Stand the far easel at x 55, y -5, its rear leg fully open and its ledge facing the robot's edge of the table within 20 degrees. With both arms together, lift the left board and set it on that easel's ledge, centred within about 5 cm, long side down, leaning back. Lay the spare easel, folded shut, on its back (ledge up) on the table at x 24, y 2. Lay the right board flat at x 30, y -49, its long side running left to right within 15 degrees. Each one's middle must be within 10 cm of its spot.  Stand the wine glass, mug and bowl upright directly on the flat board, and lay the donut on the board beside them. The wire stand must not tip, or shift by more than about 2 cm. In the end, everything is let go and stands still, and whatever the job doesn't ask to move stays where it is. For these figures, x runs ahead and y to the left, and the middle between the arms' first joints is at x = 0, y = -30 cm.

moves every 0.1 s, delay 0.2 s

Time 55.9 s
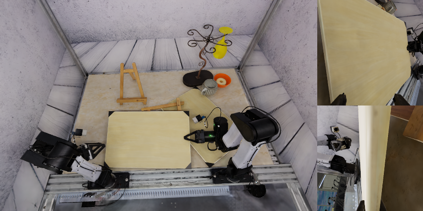C556 R530705336401516502516594530011 L426695321577535554558428463053

R500483500523497502490 L482507516509492507500
R500483501523497502490 L482507516508492507500
R500483501523498502490 L482507516508492507500
R500483502523498502490 L483507515508493506500
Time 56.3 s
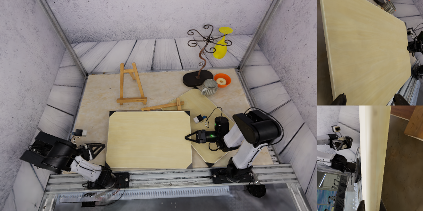C556 R531705336401516501516594531011 L426696321577534554559428463053

R499484502522498502490 L485505513507494506500
R499487503519499502490 L488503510505495505500
R499490504515500502490 L491501507504496504500
R500493504510500501490 L495500504502498502500
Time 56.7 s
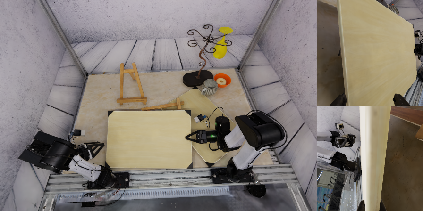C556 R531703336401514501513590541011 L423697324573534560563432462053

R500496505506501500490 L498500502
R500498505503502500491
R500499505
R500500505 L502499499
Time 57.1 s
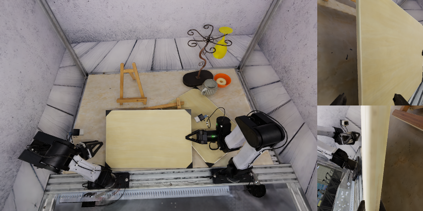C556 R530701335401512500511587548011 L421698325570534562565435462053

R500501505 L502499499
R500502505499503499491 L502499499
R500502505498503499491
R500502505498503499491
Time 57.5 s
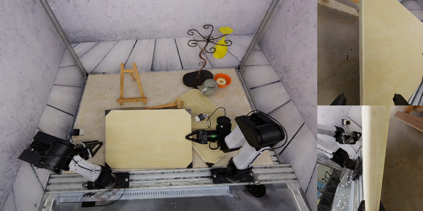C556 R530700335401511500510586551010 L421698325570534562566435462053

R500502505498503499491
R501502505
R501502504
R500501503
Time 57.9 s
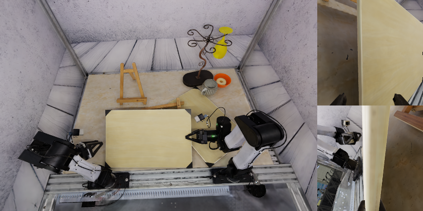C556 R530700335401511500510587549010 L421698325570534562566435462053

R500501503
R500501503
R501501503
R500501503
